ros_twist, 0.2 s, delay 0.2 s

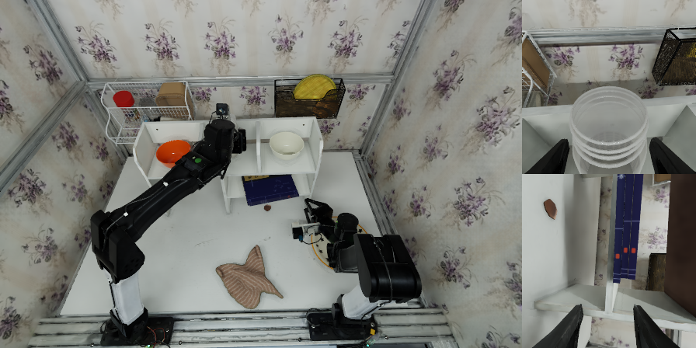R 354 -235 124, 87 47 -15, 14 6 99, 46. L 495 31 357, 97 -6 -25, -6 -100 -1, 72. Camera -144 -63 876, 66 -1 -75, -2 -100 -1

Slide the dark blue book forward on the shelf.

right_twist: {linear: {x: 0.032, y: 0.000, z: -0.008}, angular: {x: 0.00, y: 0.00, z: 0.00}}
right_gripper: {position: 0.046}
left_twist: {linear: {x: -0.095, y: 0.000, z: 0.022}, angular: {x: 0.00, y: -0.08, z: -0.04}}
left_gripper: {position: 0.072}
